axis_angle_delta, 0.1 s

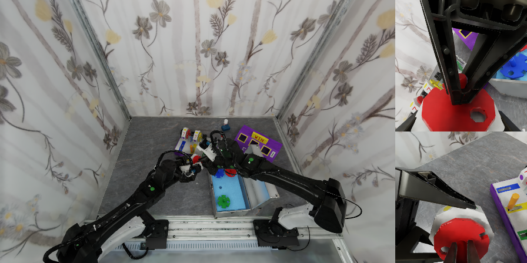R 236 50 241, 32 76 -56, 86 -48 -15, 12. L 239 85 217, 66 -67 -34, -70 -38 -61, 75. Camera -127 73 901, 63 -1 -77, -1 -100 1

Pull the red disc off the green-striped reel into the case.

right position: -0.5 -0.8 0.7; rotation: 0.80 -0.54 -0.26 1.9; gripper: 0.0
left position: 0.7 1.6 -1.9; rotation: 0.62 0.49 0.61 5.8; gripper: 3.4
